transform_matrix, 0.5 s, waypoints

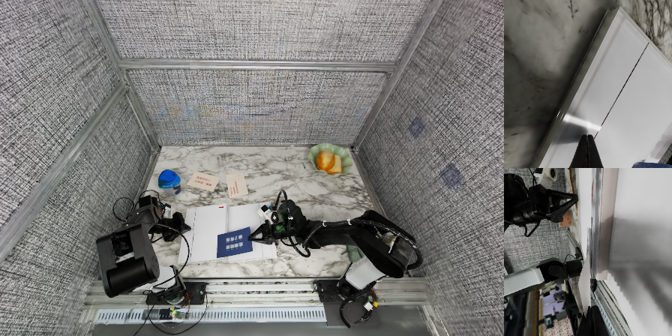R 163 37 92, -10 92 -37, 1 -37 -93, 1. L 230 301 35, 27 -50 -82, 47 -68 57, 0. Camera -141 52 868, 64 -2 -77, -2 -100 2
right matrix: 0.995 0.013 -0.097 0.163 0.095 -0.374 0.922 0.037 -0.024 -0.927 -0.374 0.092; gripper: 0.001
left matrix: 0.841 0.468 0.272 0.230 0.539 -0.676 -0.503 0.301 -0.052 0.569 -0.820 0.035; gripper: 0.000

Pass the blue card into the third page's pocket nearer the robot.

right matrix: 0.998 0.008 -0.064 0.170 0.063 -0.375 0.925 0.042 -0.017 -0.927 -0.374 0.093; gripper: 0.000
left matrix: 0.851 0.446 0.278 0.232 0.525 -0.703 -0.480 0.304 -0.019 0.554 -0.832 0.031
